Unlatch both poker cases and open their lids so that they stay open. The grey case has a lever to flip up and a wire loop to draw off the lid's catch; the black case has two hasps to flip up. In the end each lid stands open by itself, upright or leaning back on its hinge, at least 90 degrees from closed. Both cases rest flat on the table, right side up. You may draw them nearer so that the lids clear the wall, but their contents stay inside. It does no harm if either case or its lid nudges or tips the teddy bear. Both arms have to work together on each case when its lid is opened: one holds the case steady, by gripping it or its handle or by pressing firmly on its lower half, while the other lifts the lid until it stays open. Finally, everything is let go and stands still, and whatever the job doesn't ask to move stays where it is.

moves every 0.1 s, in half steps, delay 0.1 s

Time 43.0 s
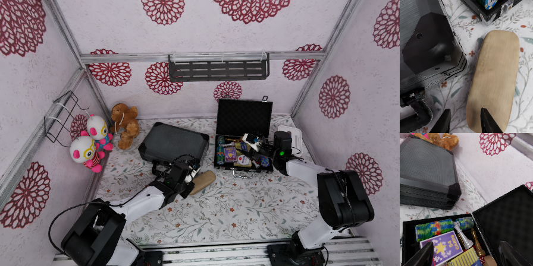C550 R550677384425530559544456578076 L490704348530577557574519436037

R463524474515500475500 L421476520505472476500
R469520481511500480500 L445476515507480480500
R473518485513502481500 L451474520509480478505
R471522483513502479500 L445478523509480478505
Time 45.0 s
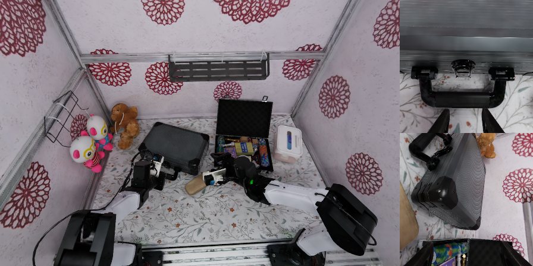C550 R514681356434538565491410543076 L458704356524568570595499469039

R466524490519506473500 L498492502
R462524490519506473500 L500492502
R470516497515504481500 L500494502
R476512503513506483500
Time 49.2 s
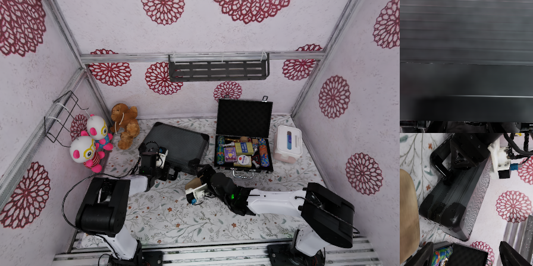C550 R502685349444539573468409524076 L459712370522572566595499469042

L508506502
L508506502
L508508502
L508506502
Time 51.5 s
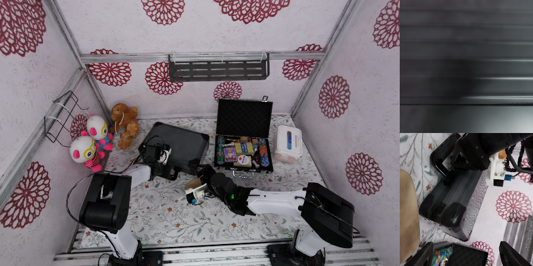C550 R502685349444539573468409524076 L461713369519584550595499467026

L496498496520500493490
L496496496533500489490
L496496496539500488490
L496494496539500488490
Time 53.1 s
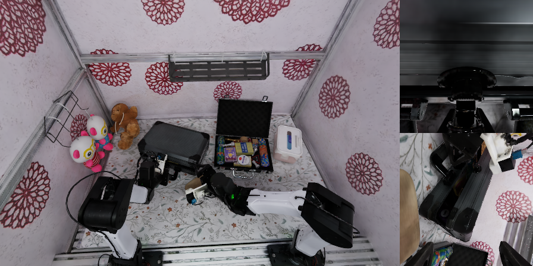C550 R502685349444539573468409524076 L461712368527557578595500467026

hold
hold
L498498500500500498520
L498498500500500498520
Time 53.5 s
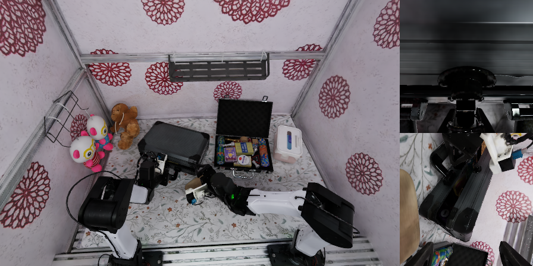C550 R502685349444539573468409524076 L461712368527557578595500467029

L498498498500500498515
L504506494
L504508492494502500500
L504508492
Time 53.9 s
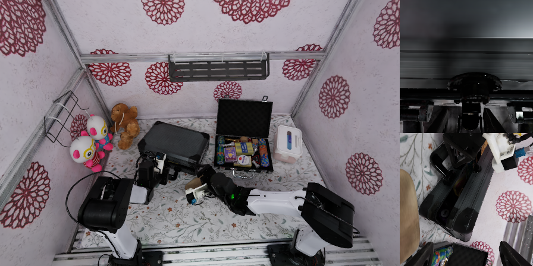C550 R502685349444539573468409524076 L460711369526555579595501468042

L499488476
L494468460
L480456451498502500505
L470458453500502498505
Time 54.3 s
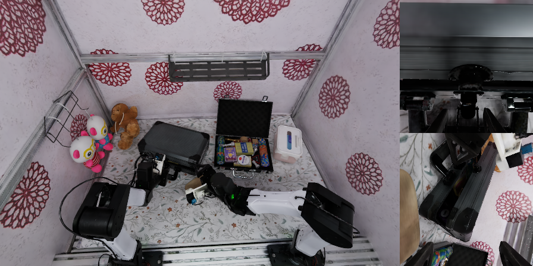C550 R502685349444539573468409524076 L459707366526555580595500469043

L451490468498502498511
L443516481500504498510
L444530501500506498511
L453530516504510498507
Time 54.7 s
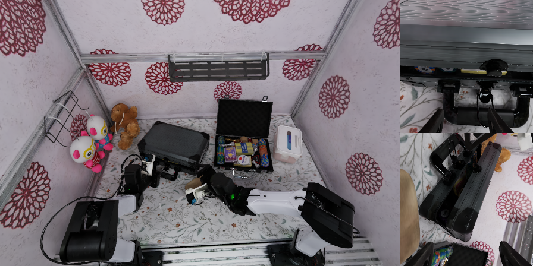C550 R502685349444539573468409524076 L447704362523553582596499473055

L478522535504512500505
L494506548508512502500
L506490550510512502500
L508490544510508502500
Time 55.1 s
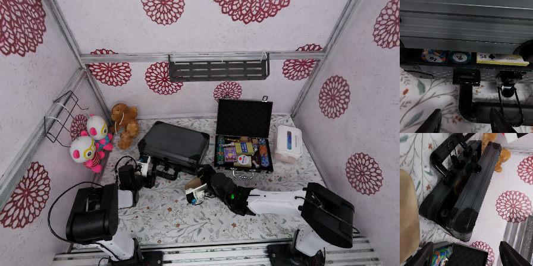C550 R502685349444539573468409524076 L444709366526553580596498471057

L510498537506506502500
L512504535504506502500
L511502529504504502500
L511500527504504502500
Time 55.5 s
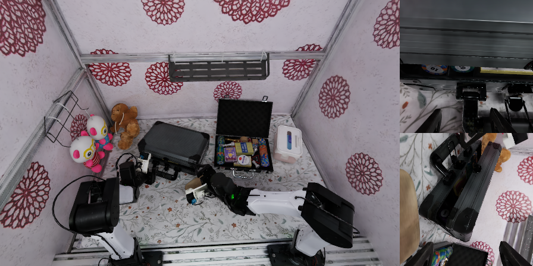C550 R502685349444539573468409524076 L444710369527553581595498470057

L511500527
L511502529
L511504531
L509504526
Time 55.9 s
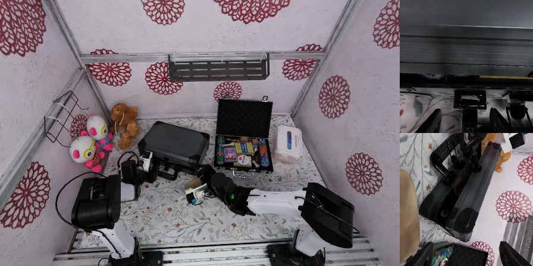C550 R502685349444539573468409524076 L445710372527553580595498469057

L507500522
L505498518
L505498516
L505498516
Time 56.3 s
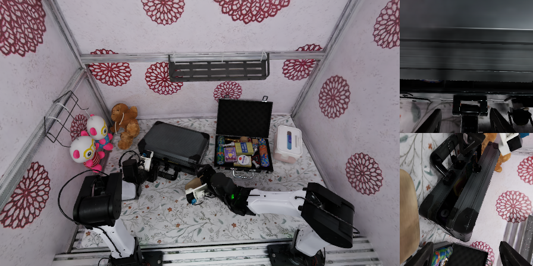C550 R502685349444539573468409524076 L445711373527553581595499469057

L505498514
L504498510
L502498506
hold
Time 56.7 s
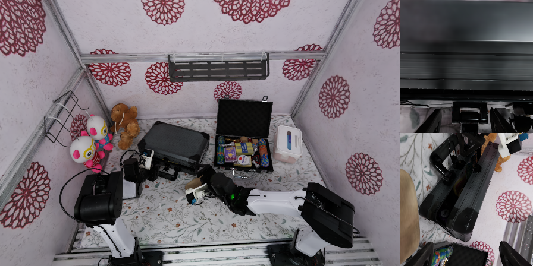C550 R502685349444539573468409524076 L446711374527552581595500468057

hold
hold
hold
L502500498500500498492
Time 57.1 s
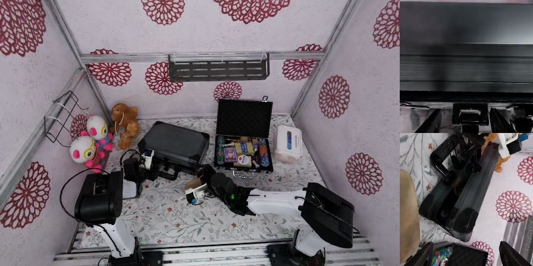C550 R502685349444539573468409524076 L446711375527552581595500468057

L504500496500500500492
L504500496500500500464
L504502496500500500468
L500502496500500500482
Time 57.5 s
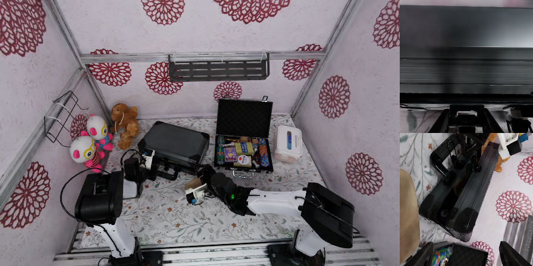C550 R502685349444539573468409524076 L447710375529551581594499467035

L496502496500498500485
L496500498500498500485
L496502498500498500485
L488502491
L481502485
L471502475
L464502466
R492504508500500498500 L452502456
R483508515500500496500 L442502447
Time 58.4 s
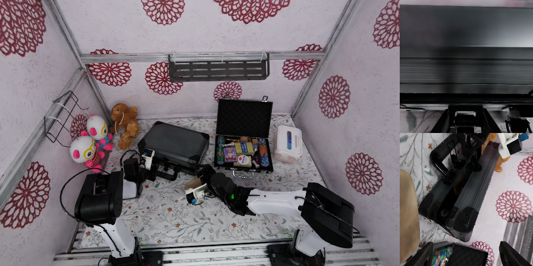C550 R502685349444539573468409524076 L446710374530551581594499466035

R475512523498500494500 L439502443
R475524525496500490500 L439502443496494502490
R485528517497500488500 L450502454496492500490
R489530516495500488500 L452502458496490500490
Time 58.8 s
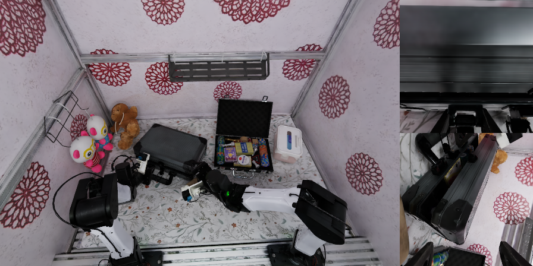C550 R497684352443539573468408524076 L441710368532550580593500463035

R491530516495500488500 L454502462496490500490
R489528518495500488500 L452502462496490500490
R495528514496500490500 L456502466496488500490
R499528514496502490500 L461502472494488500490
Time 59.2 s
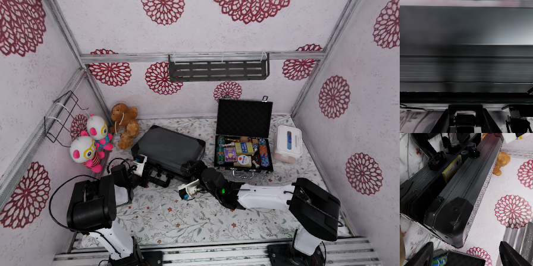C550 R495684353444540572466409524076 L439710367533549580592500462035

R499530516496502490500 L465502476494486500490
R495528520496502490500 L465502476494486500490
R495528520494502490500 L465502476494486500490
R499526516496502490500 L465502476494486500490
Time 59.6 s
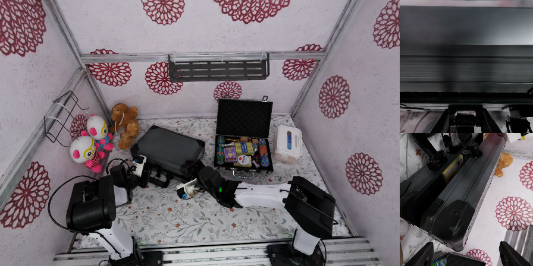C550 R493685355444542572464410525076 L439710366533549580592500462035

R503526512496500490500 L465502476494486500490
R508526508496500492500 L465502476494486500490
R508526508496500492500 L465502476494486500490
R508524508496502492500 L465502476494486500490
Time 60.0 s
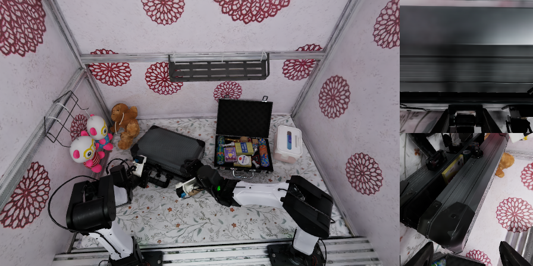C550 R492686355445542572463410525076 L439710366533549580592500462035

R508524508496502492500 L465502476494486500490
R508520506496502494500 L465502476494486500490
R506512504 L465502476494486500490
R502504502 L465502476494486500490
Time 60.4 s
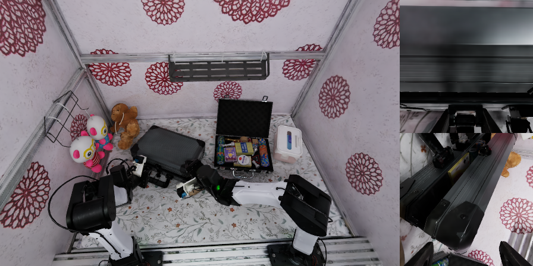C550 R493688356446545571461412526076 L439710366533549580592500462035

L467502476494486500490
L465502476494486500490
L465502476494486500490
L465502476494486500490
L465502476494486500490
R502504500500500502500 L471502481496488500490
R506512500498502504500 L477502485498492500490
R504518502498502506500 L481502487498492500490
R502524502496502506500 L484504491500494500490
R494526504496502506500 L484504493500494500490
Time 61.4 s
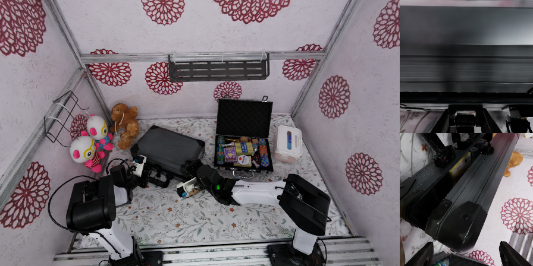C550 R493690357446545571461412527076 L439710366533549580592500462035

R488522503496502504500 L484504493500494500490
R484514505 L486504493
R486500503500502506500 L486504493
R484490503500502508500 L486504493
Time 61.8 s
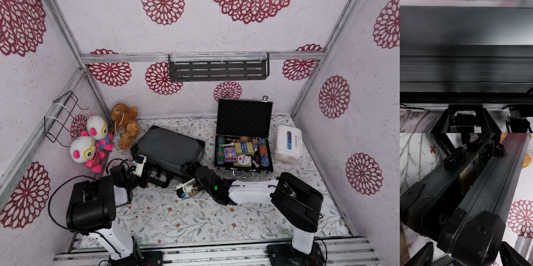C550 R492694358447547570460413528076 L439710366533549580592500462035

R484490503500502508500 L486504493
R480490505500502508500 L486504493
R480494503500502506500 L486504493
R486498501 L488502495
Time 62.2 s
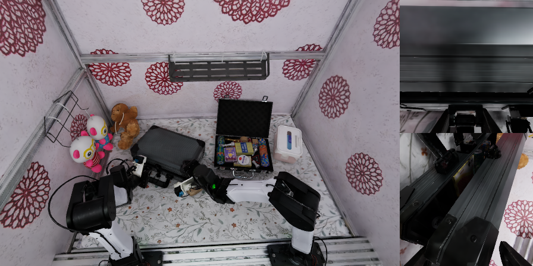C550 R489693359446546571462412528076 L439710366533549581592500462035

R492498498 L488502493
R496498498 L488504493
R496498496 L488502493
R496498496 L488502493
R496496496 L488502493
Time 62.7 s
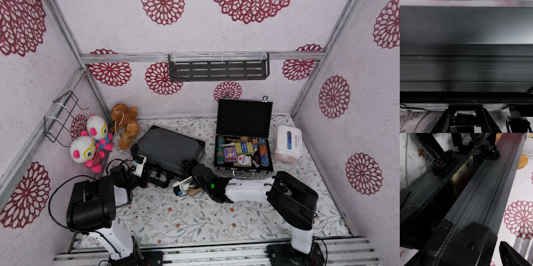C550 R489693360446546571462412528076 L439710366534549581592500462035

R498498498 L488502493
R498498498 L488502493
R498496498 L488502493
R498496498 L488502493
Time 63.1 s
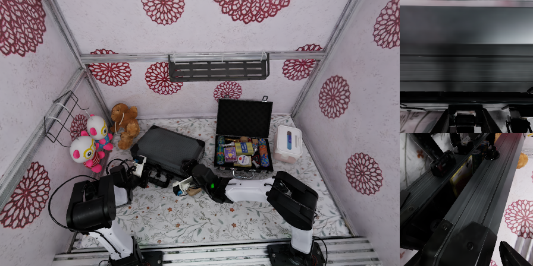C550 R488693359446546571463412529076 L439710366534549581592500462035

L488504493
L488502493
L488502493
L488502493
R498478508491504512500 L492504498500498500490
R495458516485508523500 L498504500
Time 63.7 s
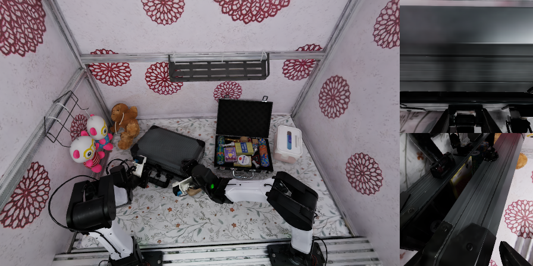C550 R488693359446546571464412530076 L439710366534549581592500462035

R499438524476512533500 L498504500
R505420530472514543500 L496504500
R508400536472516549500 L496504500
R512380543473518555500 L496504500
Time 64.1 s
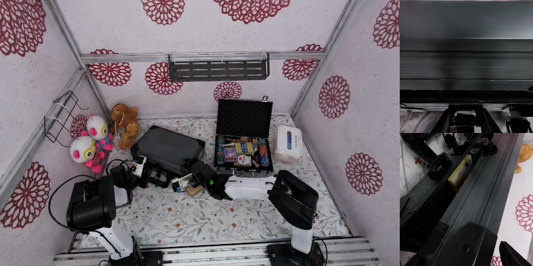C550 R489694361447553566474415546076 L439710366534548581592500462035

R518364553477520559495 L496504500
R519358561479524561495 L496504500
R523358569479526561494 L496504500
R525364571479526561500 L496504500
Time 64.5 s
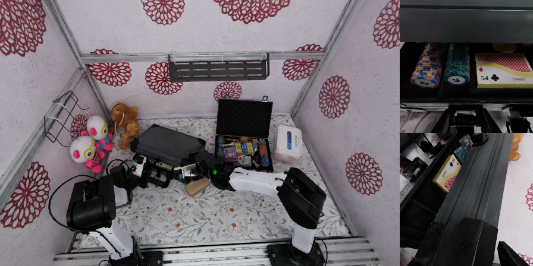C550 R492685366444553563495422562071 L439710366534548581592500462035

R529374569477524559500 L496504500
R531386564475522555500 L496504500
R531400562474520551495 L496504500
R529412559470518549495 L496504500
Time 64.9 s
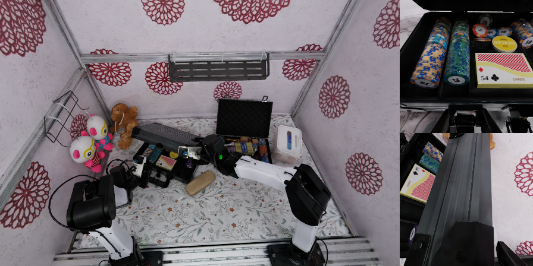C550 R495673377440548564522433571068 L439710366534548581592500462035

R529426559468516549500 L496504500
R525442559464514546500 L496504500
R521464559462512544500 L496504500
R519482559458512540500 L496504500
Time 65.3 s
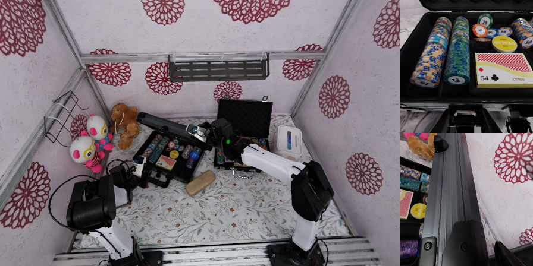C550 R500663387438543566542448574065 L439710366534548581592500462035

R519498557456510538500 L496504500
R519506555454510538500 L496504500
R520514553452508538495 L496504500
R520520551452508536495 L496504500
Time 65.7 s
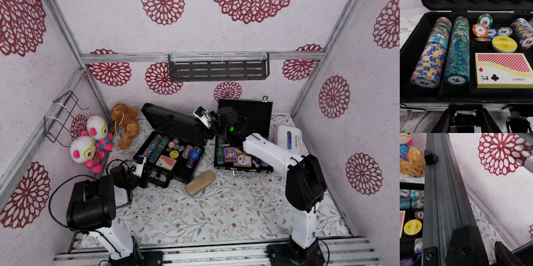C550 R503659400435541564559474576063 L439710366534548581592500462035

R518524551452508536500 L496504500
R514528547450508536500 L496504500
R510534543450508536500 L496504500
R506540540450506536500 L496504500
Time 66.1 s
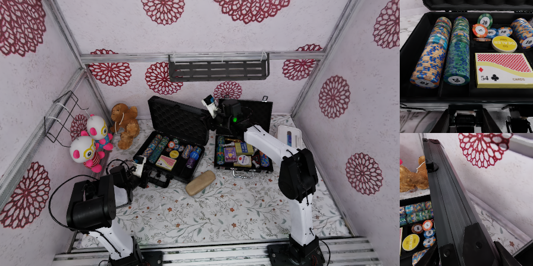C550 R507660411434540564568496573061 L439710366534548581592500462035

R504544538450506536500 L496504500
R504548536448508536500 L496504500
R502554534448508536509 L496504500
R499558530448506536509 L496504500
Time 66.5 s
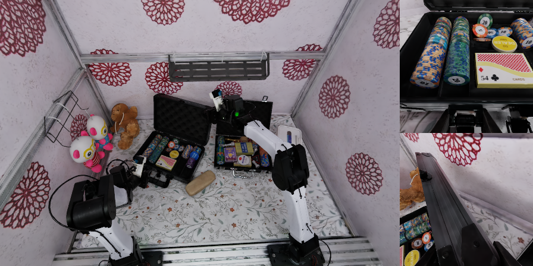C550 R511664422434540564574521564062 L439710366534548581592500462035

R497562526450506534512 L496504500
R495558516455502530507 L496504500
R492550506461500526500 L496504500
R484530491471494519500 L496504500
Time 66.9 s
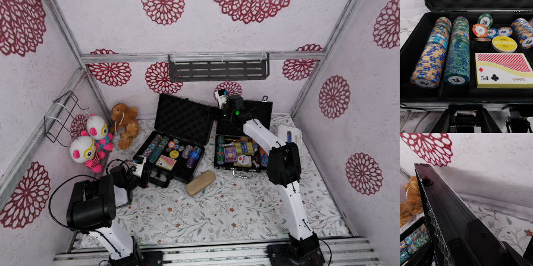C550 R515674432435542563575545548076 L439710366534548581592500462035

R479520487477492517507 L496504500
R475512487479490515506 L496504500
R474510489483490515500 L496504500
R476510489485488513500 L496504500
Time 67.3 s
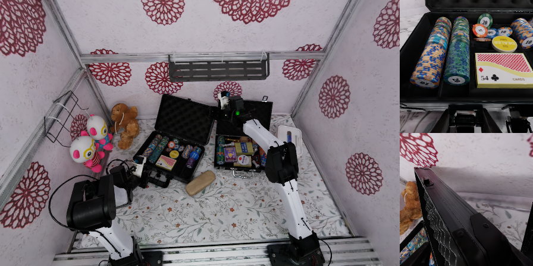C550 R516677433435543562574554540083 L439710366534548581592500462035

R480512489485490513500 L496504500
R482516493487490511500 L496504500
R484520495487492511500 L496504500
R488518495488492509500 L496504500
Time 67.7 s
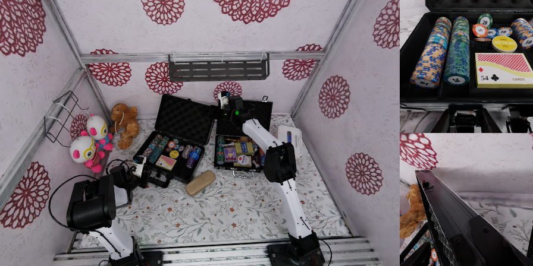C550 R515678434432542560571559538083 L439710366534548581592500462035

R492516494490492506509 L496504500
R494512494494492504509 L496504500
R496514492494494502505 L496504500
R498514492496494500500 L496504500
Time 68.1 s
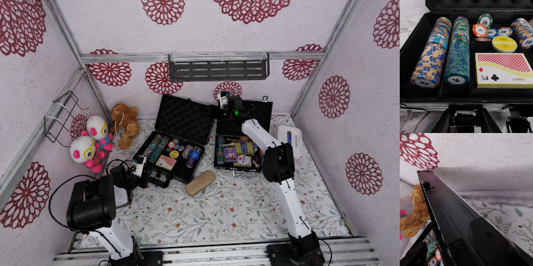C550 R514678434431542559569562537091 L439710366534548581592500462035

R498514494496494500500 L496504500
R498514494496494500500 L496504500
R498514494 L496504500
R498510496 L496504500
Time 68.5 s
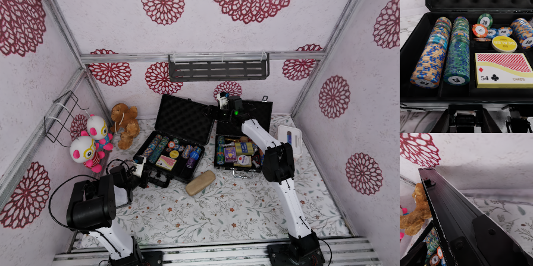C550 R513679433429542556568563538091 L439710366534548581592500462035

L496504500
L496504500
L496504500
L496504500
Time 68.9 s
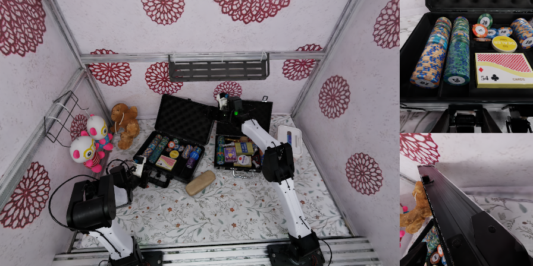C550 R513679433429542556567563538091 L439710366534548581592500462035

L496504500
L496504500
R521490485 L496504500
R541478470 L498504500
R558460453 L496504500
R566406449512502505500 L496504500
R545376470522502507500 L498504500
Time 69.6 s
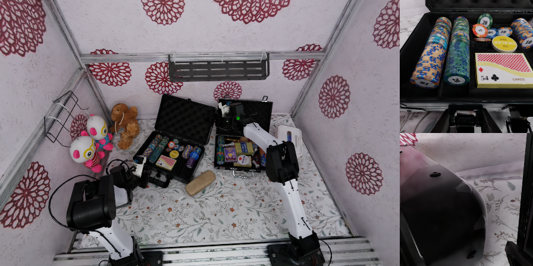C550 R518689426431551551570564531091 L439710366534548581592500462035

R536372464526500509500 L496504500500498500520
R532394451522498507500 L496504500500498500520
R533428445512498505500 L498502500500500500517
R541424446512498505500 L505484486
